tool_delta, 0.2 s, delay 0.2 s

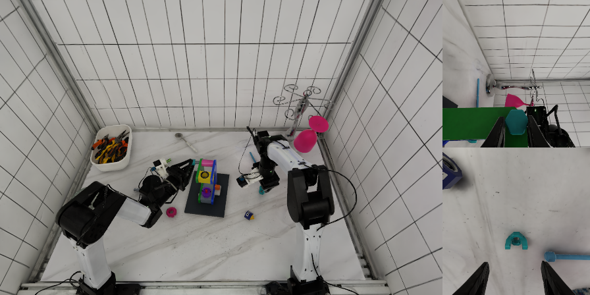R 163 823 507, 0 100 0, -34 0 94, 61. L -124 725 534, 58 -2 82, -1 -100 -2, 23. Camera 893, -1 76 65, 100 1 0

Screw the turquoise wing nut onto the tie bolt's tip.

R499501514500500500501 L490501502501492501477
